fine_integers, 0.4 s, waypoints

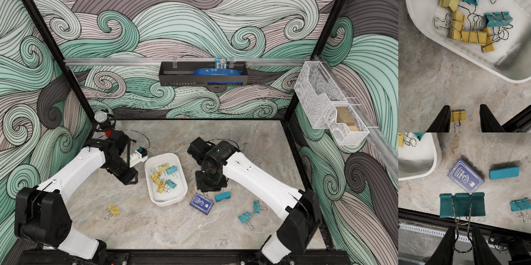R 208 -86 190, 6 13 -99, 14 -98 -12, 18. L 281 219 130, 7 -19 -98, -65 -75 10, 37. Camera -134 -60 893, 66 0 -75, 0 -100 0
20838,-8618,19014,-30092,-2036,-1110,1846,28119,21936,12990,27944,-10242,2022,3682

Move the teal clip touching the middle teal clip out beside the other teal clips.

15947,-24593,17796,-30730,-4321,-2272,0,35597,13915,13245,25875,-11345,280,3758
